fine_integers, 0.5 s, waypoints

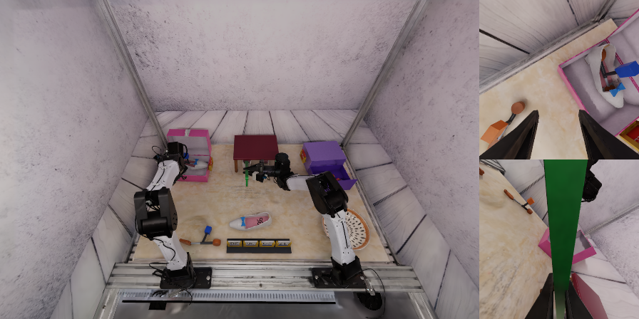R 446 56 141, 11 99 -7, 59 -1 81, 13. L 425 415 132, 36 38 -85, 83 -55 11, 56. Camera -139 71 902, 65 2 -76, 0 -100 -2
44573,5646,14070,-7421,-19315,-18737,1324,42485,41472,13169,-25125,-14019,-7712,5561

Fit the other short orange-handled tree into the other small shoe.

44575,5648,14091,-7417,-19312,-18760,0,37059,42467,12383,-21404,-18630,-4463,5602
